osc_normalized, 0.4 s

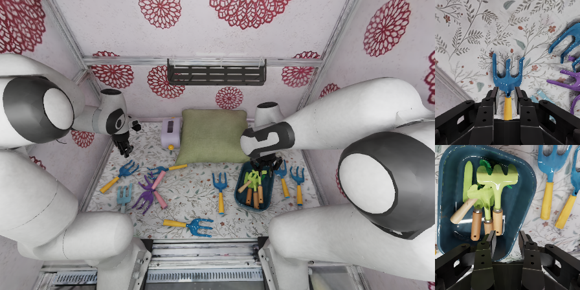R 290 -266 151, -25 -14 -96, -5 -99 16, 32. L 426 401 129, -14 17 -97, -58 -81 -5, 23. Camera -129 -35 868, 63 -2 -78, -2 -100 1

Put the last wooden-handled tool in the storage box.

[-0.004, 0.005, -0.001, 0.000, 0.006, 0.000, 0.24, 0.000, 0.000, 0.000, 0.000, 0.000, 0.000, 0.47]
